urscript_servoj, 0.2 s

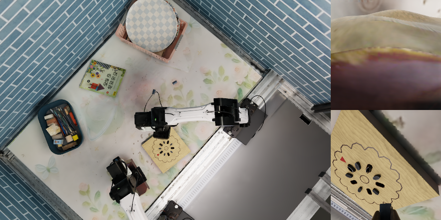R joints 40 116 93 -71 -21 9, 249 -21 92, -27 24 -93, 44 -83 -34, 12. L joints -19 88 62 -66 0 1, 240 222 97, -2 1 -100, -34 -94 -1, 74. Camera 239 -26 1283, 6 -7 -100, -80 -60 0
servoj([0.6977, 2.0332, 1.6199, -1.2368, -0.3701, 0.1568]) # right
rq_move(223) # right
servoj([-0.3311, 1.5371, 1.0827, -1.1445, -0.0014, 0.0101]) # left
rq_move(53) # left

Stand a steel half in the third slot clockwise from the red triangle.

servoj([0.7977, 2.1842, 1.8248, -1.4591, -0.2221, 0.3716]) # right
rq_move(231) # right
rq_move(163) # left
